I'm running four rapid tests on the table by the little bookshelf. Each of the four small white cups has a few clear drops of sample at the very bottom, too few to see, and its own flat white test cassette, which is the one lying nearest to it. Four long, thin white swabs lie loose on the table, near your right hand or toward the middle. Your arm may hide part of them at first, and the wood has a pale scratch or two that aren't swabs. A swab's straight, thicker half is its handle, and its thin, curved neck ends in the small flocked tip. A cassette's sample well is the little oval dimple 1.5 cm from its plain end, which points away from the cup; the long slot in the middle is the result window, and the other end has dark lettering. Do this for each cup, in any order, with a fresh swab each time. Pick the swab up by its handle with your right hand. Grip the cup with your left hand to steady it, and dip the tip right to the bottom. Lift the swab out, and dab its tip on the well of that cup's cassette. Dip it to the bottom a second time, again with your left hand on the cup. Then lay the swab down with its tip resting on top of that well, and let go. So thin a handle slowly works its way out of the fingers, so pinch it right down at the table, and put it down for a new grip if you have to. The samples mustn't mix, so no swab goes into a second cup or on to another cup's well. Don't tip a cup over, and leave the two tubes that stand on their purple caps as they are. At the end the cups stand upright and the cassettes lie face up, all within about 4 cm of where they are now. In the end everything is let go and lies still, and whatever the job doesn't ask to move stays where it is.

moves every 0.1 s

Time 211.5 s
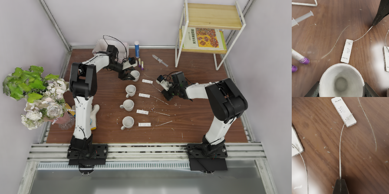C561 R529713380453578541565499576001 L486702407578563500500500400061

hold
hold
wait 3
R499500500 L500501500
R499501500499499500500 L500501500500500500532
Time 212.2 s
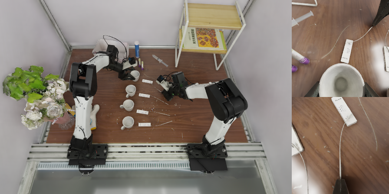C561 R529713380453578541565499576001 L486702407578563500500500400067

R499501499 L500502500500500500532
L500502500500500500520
hold
R499501500499500500513 L500501500
